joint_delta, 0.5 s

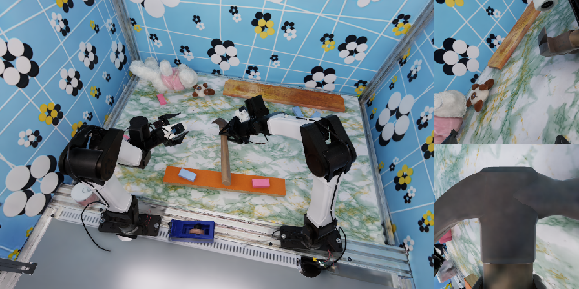R joints 30 113 70 -13 -36 49, 357 7 73, 13 73 -67, -9 -66 -74, 35. L joints -4 92 20 58 35 50, 360 178 122, 74 -64 -21, -60 -48 -64, 71. Camera -193 13 851, 54 2 -84, 8 -100 2

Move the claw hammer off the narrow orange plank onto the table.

R480480445678417580480 L492537509582585611499
